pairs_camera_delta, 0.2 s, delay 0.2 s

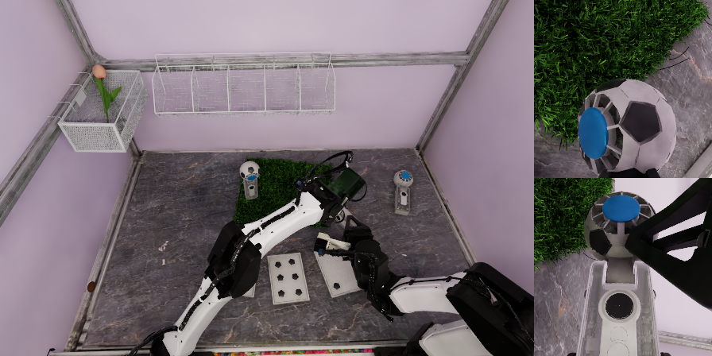R 241 137 880, -4 -61 79, 1 -79 -61, 47. L 189 80 915, 18 7 98, 58 -82 -5, 17. Camera 878, -1 -64 -77

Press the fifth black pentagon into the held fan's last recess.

R: position x=-1 y=-1 z=-2 rotation rx=+0.6 ry=-0.5 rz=+0.2 grip=-45 | L: position x=-1 y=-2 z=-4 rotation rx=+0.4 ry=-0.7 rz=-0.3 grip=-6
